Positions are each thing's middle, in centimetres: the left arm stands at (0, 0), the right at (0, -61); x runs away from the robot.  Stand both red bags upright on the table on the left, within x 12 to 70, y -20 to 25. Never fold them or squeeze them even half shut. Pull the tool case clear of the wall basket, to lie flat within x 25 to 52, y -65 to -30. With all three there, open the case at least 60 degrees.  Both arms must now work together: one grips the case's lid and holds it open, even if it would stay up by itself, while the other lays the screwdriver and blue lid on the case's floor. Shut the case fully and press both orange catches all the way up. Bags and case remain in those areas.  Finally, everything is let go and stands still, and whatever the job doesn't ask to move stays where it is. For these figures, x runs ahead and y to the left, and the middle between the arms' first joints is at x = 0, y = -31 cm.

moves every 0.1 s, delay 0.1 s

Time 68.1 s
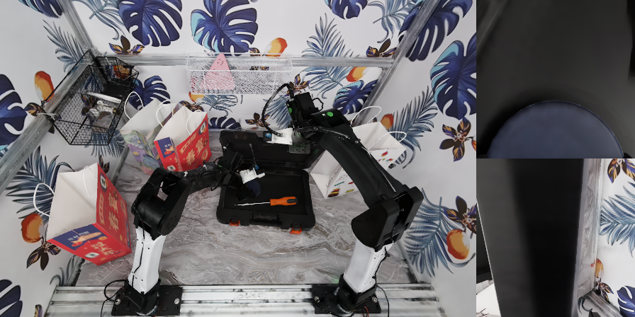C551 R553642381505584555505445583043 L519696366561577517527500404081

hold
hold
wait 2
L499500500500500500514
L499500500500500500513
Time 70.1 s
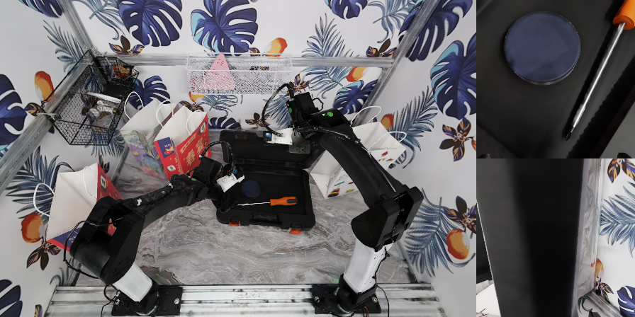C551 R553642381505583555505445583045 L496683348550581531557496418079

R499502495503501501509 L435491457497465506490
R499506488505502501500 L440491458498468506490
R500510473506503501500 L452493468499474505490
R499507459506503501500 L461496475499480504490
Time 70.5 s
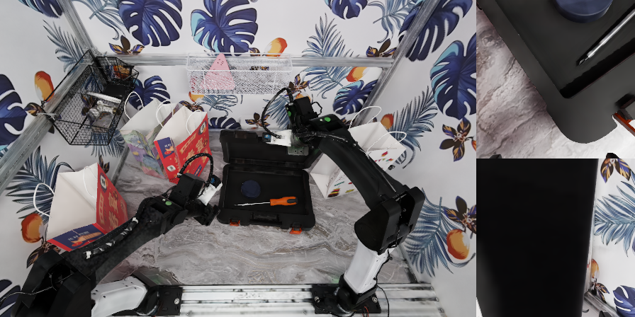C551 R553645382505580560506440580056 L480678335537582544579497439065

R497510447505503501500 L474501484498487504490
R497515442504503501500 L482505489498492504490
R498520442505503501500 L488506493498494504490
R498523444506504502500 L490506495499496504490
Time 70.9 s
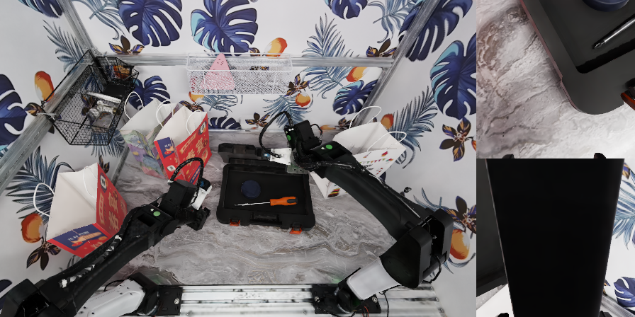C551 R551649368505574567506433574056 L474676331532582547586497448050

R498527447507503502500 L491504496500497504492
R497530451508503502500 L491504496500497504500
R499533459507503501500 L493503496500498503500
R500535467507504501500 L495501498
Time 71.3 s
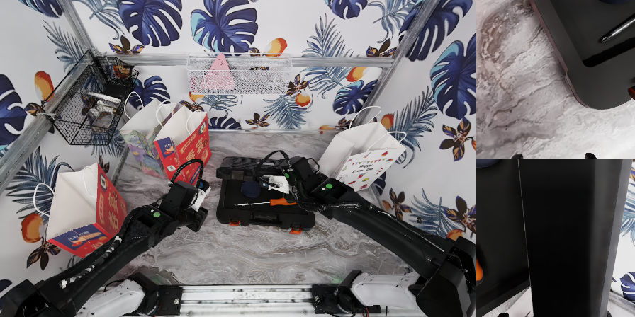C551 R549659351504568573506427568056 L473677330529583547587498450040

R502536474506504500500 L497500499
R503537476506504500500
R503531481506503501500
R502525485506503502500
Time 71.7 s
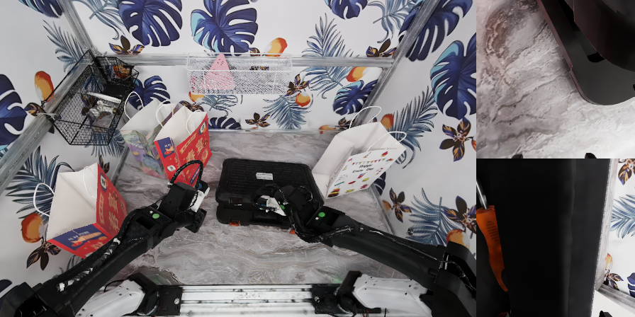C551 R549673342504563577504423563056 L472677330527584548587500451040

R508524485505506500500
R514529482502507497500
R516527471499508497500
R516523463498509497500
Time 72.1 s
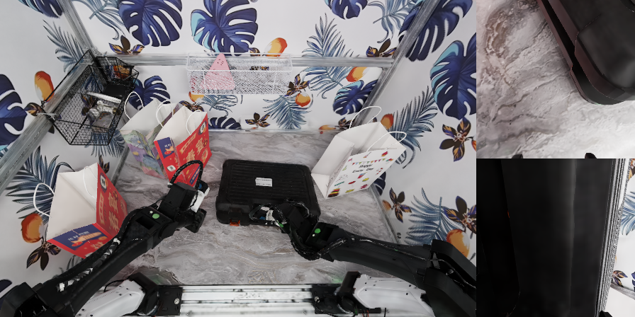C551 R550681337505559580506419559056 L472677329527584548587500451040

R508512458498510504500 L502501498500488499500
R506505456499512510500 L504501496500477498500
R514502463499521520500 L517503487500473498495
R523504470497529526500 L526504481500472498495
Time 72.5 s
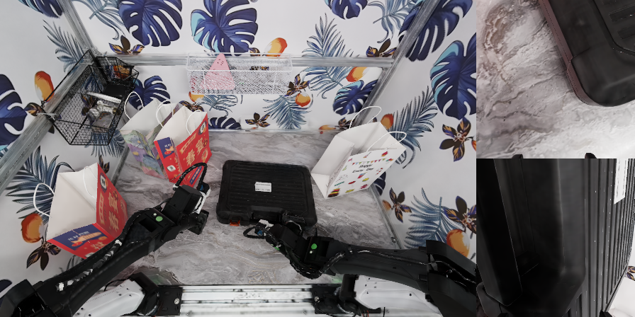C551 R546684326502559581516420558056 L474677328524583550591499458039

R529505476496537532500 L532506476500473499490
R529504477496540536500 L533504477501472499490
R526502477497541539500 L536498480503473498490
R525499478498542541500 L538497481503475499490
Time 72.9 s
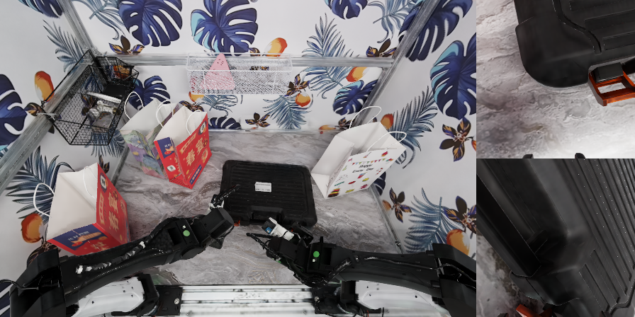C551 R549685319504562578559435548056 L487681317515585550596499473027

R524498479498542541500 L534497485503480499490
R523498479498541541500 L529497489503485500491
R522498480497536536500 L513497496503488501495
R521498480497532531500 L503497501503492501500
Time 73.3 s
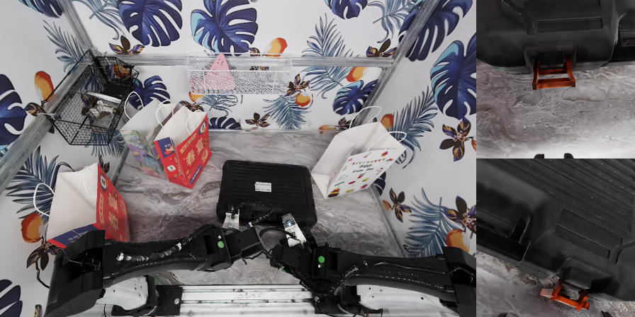C551 R552684315503564577594472519056 L501681311509585552599498487014

R520499483497524522500 L496498503503494502500
R519500486496518514500 L495498503503496503500
R518501490497512505500 L496498503503497503500
R518502492497507498500 L497498502502498503500
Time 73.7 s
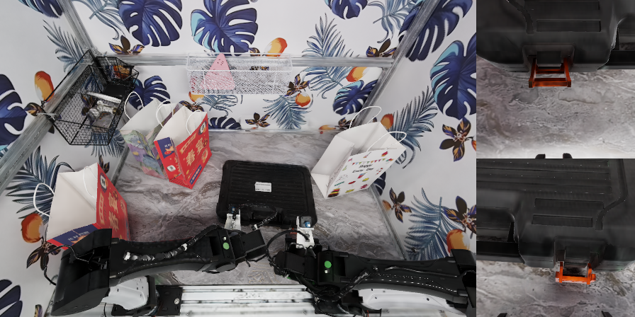C551 R552683311500565576600502498056 L501681311507585553600497492013

R517502493497504494500 L499498502502499502500
R518502494497502492500 L500499502
R517502494497501491500
R517502495497501491500
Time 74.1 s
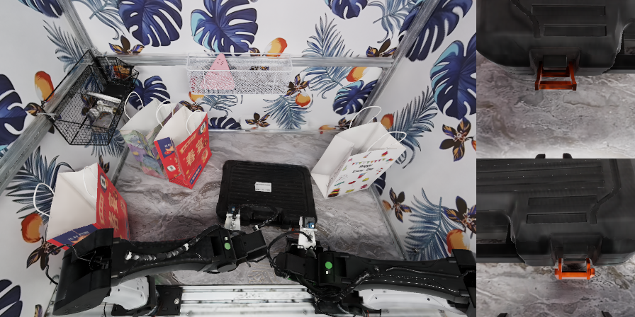C551 R553683311500566576600507494056 L501681311505584555600499493013

R516501495497501491500
R514501496498501492500
R511500497498500493500
R509500498499500495500
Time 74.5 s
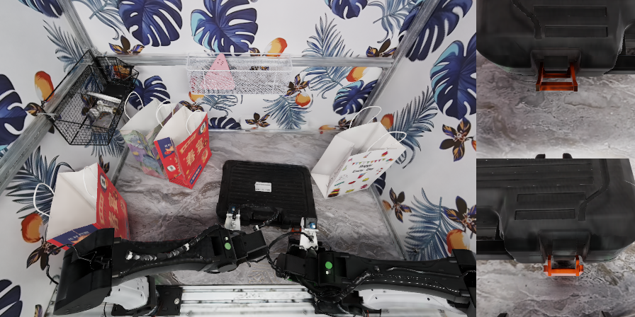C551 R555684310503567575600503493056 L500681311504583555600499493013

R506500499499500496500
R504500499
hold
hold
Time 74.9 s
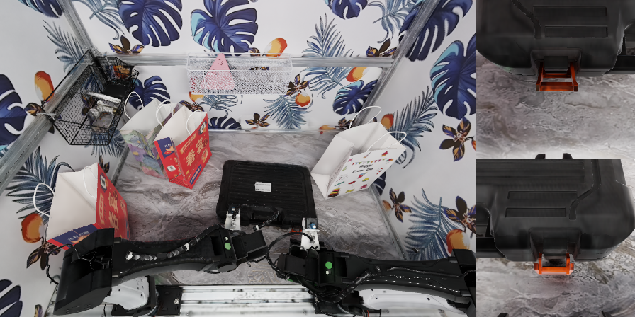C551 R556684310506567574600500493056 L500681311504583555600499493013

hold
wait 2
R492503508508500505500 L505507501497502499500
R485505516517501509500 L510513502493504497500
R488514519521501506500 L508525507490504498500
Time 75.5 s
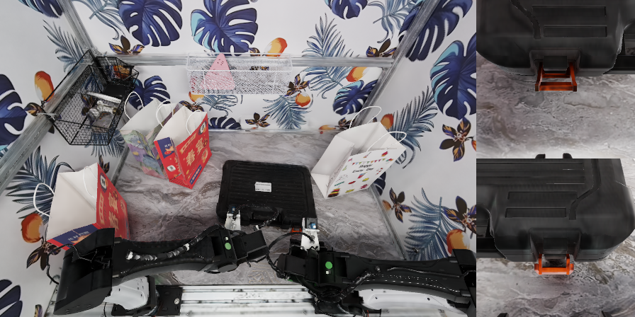C551 R556684310505566575600501493056 L501681311505584554600499492013

R493519518521501502500 L503533512489502500500
R494518516519500501500 L497534512490501501500
R493515515518499501500 L494532508490501502500
R494512515514499501500 L496521503493501501500
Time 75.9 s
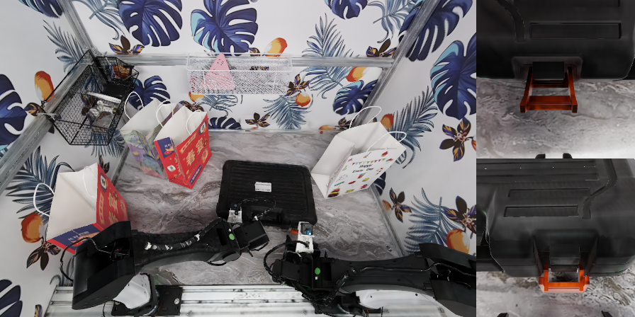C551 R555692314505554584600502493056 L502689315504588547600500493013

R496510516512499501500 L499512500495501500500
R504508517508501500500 L499507498497501499500
R513510516506503497500 L499506498
R511505512505502497500 L498505498
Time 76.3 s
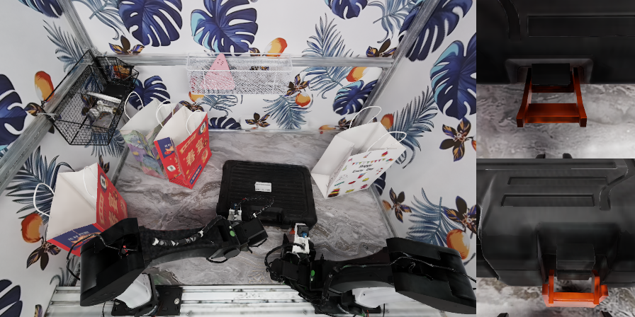C551 R554697317505548588600501494056 L502692316504590544600500492013

R506502506504501498500 L497505498
R502498504503500499500 L497505498
R504498502503501499500 L497503499
R505499502503501498500
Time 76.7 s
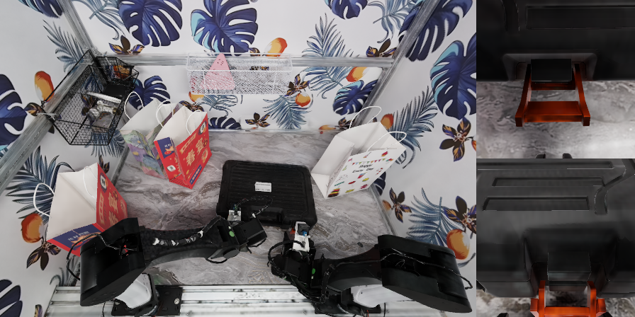C551 R555698319505546588600501494056 L501693316504590543600499492013

R506499502502501498500
R506500501502501498500
R506500500
R504500500
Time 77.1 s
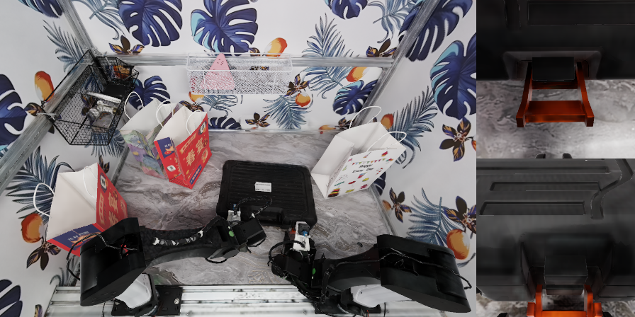C551 R556698320506545589600500493056 L501693315504591542600499492013

hold
hold
hold
hold
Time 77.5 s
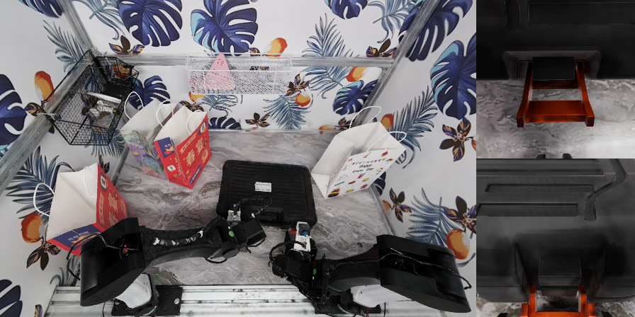C551 R556698320507544590600499493056 L501694315504591542600499492013

R500501500499500500470
R500501500500500500470
R500501500500500500483
R498501500499499500493
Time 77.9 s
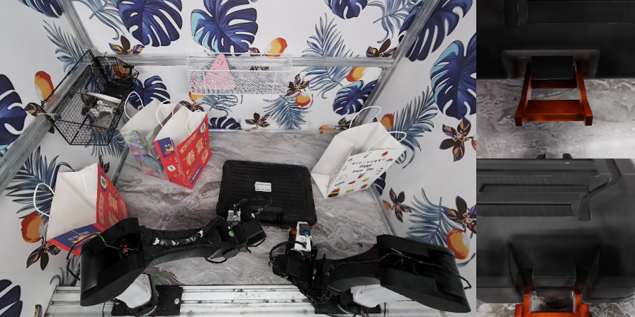C551 R557698320507544590600499492034 L501693315504591542600499492013

R498501500499499500493
R498501500499499500493
R502510492486497496490
R506519485473495492490
R503517482463494495490 L501499508502500501500
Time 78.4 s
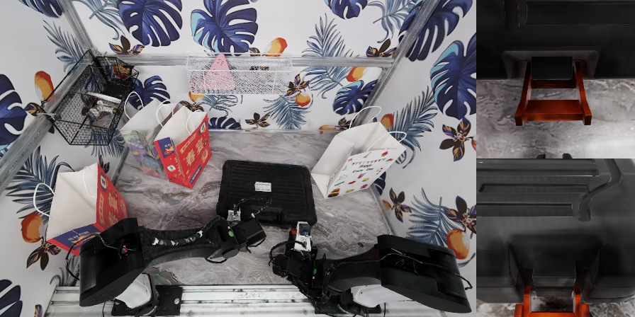C551 R557698320507546588600499492034 L501693315504590542600499492013

R502516479457493496490 L501498516504500500500
R501514477452493498490 L502495517502501500500
R500511475450493499490 L504493515500502500500
R500508474449493501490 L508491515497503500500
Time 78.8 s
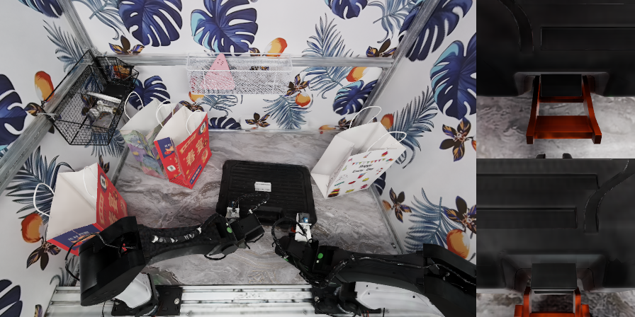C551 R557697319506572569600499492034 L500693319504590543600499493013

R500505473449492502490 L511490515493503500500
R499503478452494503490 L509495518493502501500
R499500482456496504490 L507499523495500501500
R498499488464497503490 L506502519
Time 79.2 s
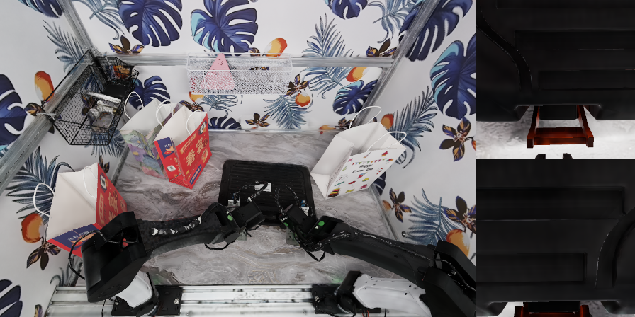C551 R557696319503594533600499492034 L501690323504593537600499492013

R498499493473499503490 L505502512
R498499494483499502521 L505502507
R498500494490499502521 L506501506
R497499493494499502515 L506501505
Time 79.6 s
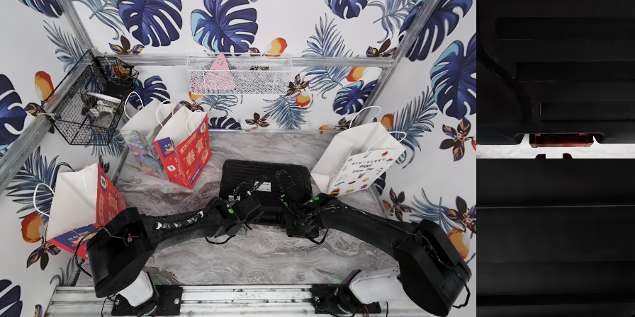C551 R557696319502600509600499492046 L501690325504593536600499492013

R496496495496499503500 L506501506
R496496495497499502500 L505501505
R496496496497499502500 L505499505
R497496497 L504498506
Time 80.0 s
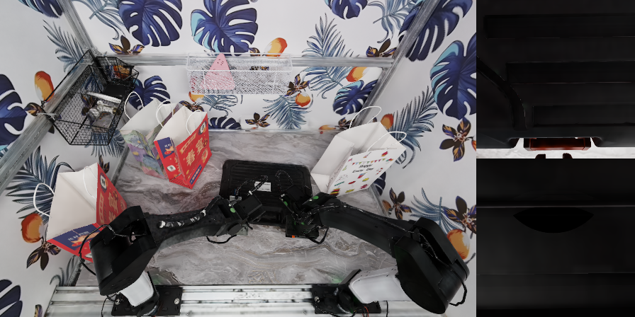C551 R557697318501600506600499492054 L501691325503594534600500491013

R497497498 L504497505
R500496509512504499500 L503497505
R503494521526509496500 L503497505
R505491520540510496500 L503497505
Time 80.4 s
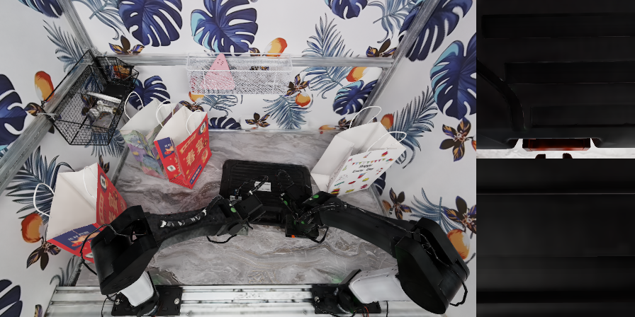C551 R556696318501600508600499492054 L501691325502594534600501491013

R504487515549510496500 L503497505
R500484512554508499500 L503498505
R495481514557508501500 L503497505
R494482516555508503500 L503498505
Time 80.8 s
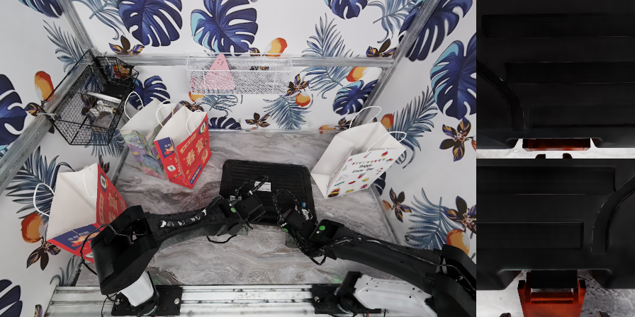C551 R556695317505588547600498493054 L501691325502594534600501491013

R494482516553507505500 L503498505
R498483517547508506500 L503498504
R500485516542507506500 L503498503
R505489513533506503500 L502498503
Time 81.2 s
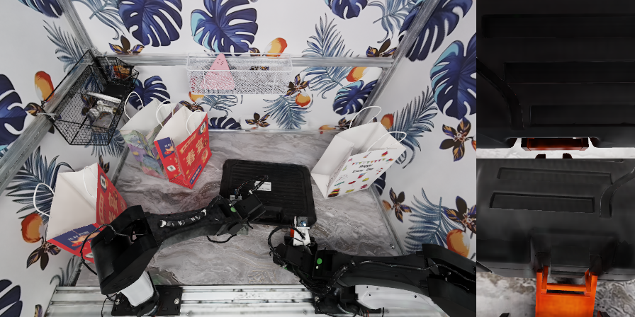C551 R555696317504561579600497497054 L501691326503594535600500491013

R508494509526505501500 L502498502
R506491507519504502500 L502498502
R503490505514503503500 L502498502
R501487504510503505500 L502498502
